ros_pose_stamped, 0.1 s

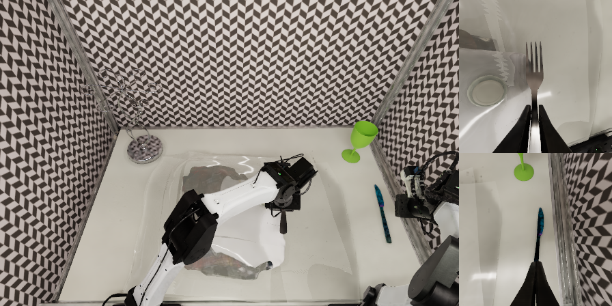R 294 -462 122, 53 -4 -84, -5 -100 2, 2. L 304 -105 101, 26 -21 -94, -15 -97 18, 11. Camera -109 67 878, 63 0 -78, 0 -100 0
right_pose: {position: {x: 0.2937, y: -0.4621, z: 0.1223}, orientation: {x: 0.960, y: -0.019, z: 0.279, w: 0.015}}
right_gripper: {position: 0.0016}
left_pose: {position: {x: 0.3045, y: -0.1045, z: 0.1013}, orientation: {x: 0.984, y: -0.063, z: 0.136, w: 0.099}}
left_gripper: {position: 0.0106}

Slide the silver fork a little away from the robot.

right_pose: {position: {x: 0.2936, y: -0.4498, z: 0.1125}, orientation: {x: 0.968, y: -0.015, z: 0.251, w: 0.013}}
right_gripper: {position: 0.0000}
left_pose: {position: {x: 0.3146, y: -0.0822, z: 0.1548}, orientation: {x: 0.972, y: -0.069, z: 0.171, w: 0.146}}
left_gripper: {position: 0.0000}
